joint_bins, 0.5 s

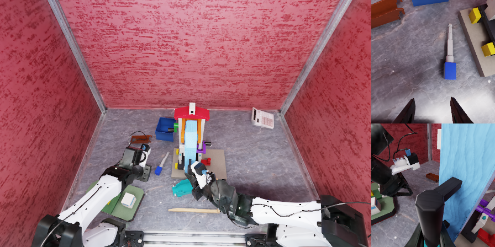R joints 68 72 30 28 23 6, 207 23 200, 70 67 -24, 69 -72 1, 18. L joints -16 65 35 -27 1 0, 273 227 98, 53 -15 -83, -28 -96 0, 47. Camera -122 37 898, 65 1 -76, 2 -100 1

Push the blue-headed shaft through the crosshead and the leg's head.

128 128 128 128 128 128 0 112 141 113 157 124 123 123
